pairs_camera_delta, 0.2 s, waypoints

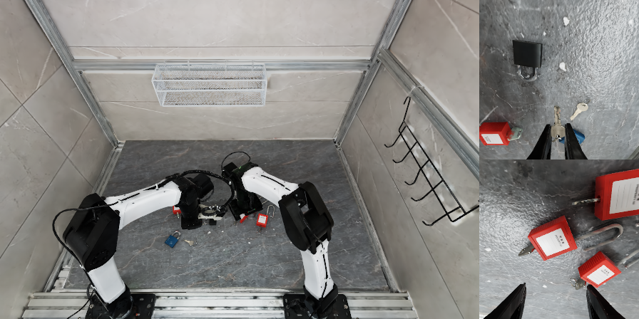R 24 214 886, 4 69 72, 90 -33 27, 58. L -165 239 856, 0 66 75, 13 75 -65, 16. Camera 880, 0 -65 -76

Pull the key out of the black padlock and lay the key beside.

R: position x=+24 y=-13 z=-4 rotation rx=+3.6 ry=+7.9 rz=+12.3 grip=+1 | L: position x=+27 y=+24 z=-10 rotation rx=+0.6 ry=+4.0 rz=+4.8 grip=-6
